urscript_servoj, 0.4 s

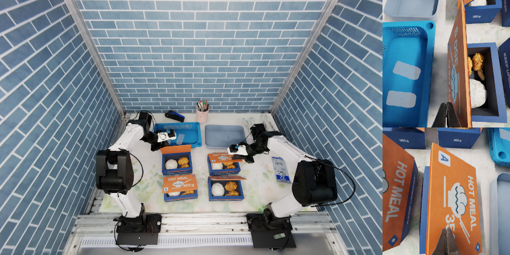R joints 6 90 63 -55 -38 -88, 283 -172 129, 5 62 -78, 99 7 12, 0. L joints -2 100 79 -57 37 80, 352 189 151, 13 -61 -79, -99 -9 -9, 0. Camera -131 69 876, 64 -1 -76, -1 -100 1
servoj([0.1093, 1.5639, 1.0944, -0.9533, -0.6644, -1.5339]) # right
rq_move(255) # right
servoj([-0.0348, 1.7460, 1.3768, -1.0003, 0.6455, 1.4047]) # left
rq_move(255) # left

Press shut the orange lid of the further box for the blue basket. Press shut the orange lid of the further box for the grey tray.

servoj([0.1101, 1.5227, 0.8643, -0.7337, -0.6681, -1.5194]) # right
servoj([-0.0623, 1.5294, 1.0677, -0.8535, 0.6324, 1.3743]) # left
